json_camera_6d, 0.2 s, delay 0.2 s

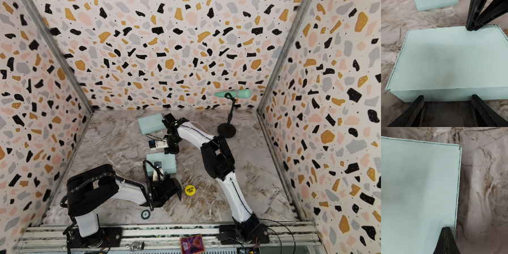R -129 137 943, -41 63 66, -23 -77 59, 0. L -158 245 893, -16 -29 95, 99 -8 14, 57. Camera 858, 1 -66 -75
{"right": {"position": [-0.129, 0.137, 0.943], "rotation": [-0.881, -0.087, -0.465, -0.235, -0.773, 0.589], "gripper": 0.000}, "left": {"position": [-0.158, 0.245, 0.893], "rotation": [-0.034, -0.955, -0.296, 0.987, -0.078, 0.139], "gripper": 0.057}}

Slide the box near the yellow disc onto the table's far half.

{"right": {"position": [-0.126, 0.145, 0.944], "rotation": [-0.888, -0.084, -0.451, -0.236, -0.761, 0.605], "gripper": 0.000}, "left": {"position": [-0.157, 0.238, 0.895], "rotation": [-0.061, -0.945, -0.321, 0.985, -0.108, 0.131], "gripper": 0.058}}
